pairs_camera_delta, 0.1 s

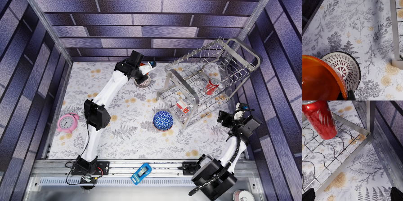R 430 79 909, 10 -45 89, 95 30 5, 92. L -40 -145 992, 37 2 93, 49 85 -21, 6. Camera 980, 1 -46 -89

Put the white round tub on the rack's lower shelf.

R: position x=+7 y=+45 z=-17 rotation rx=-4.5 ry=+2.4 rz=+13.2 grip=+1 | L: position x=+5 y=-3 z=-1 rotation rx=+0.9 ry=+0.5 rz=-0.6 grip=-6
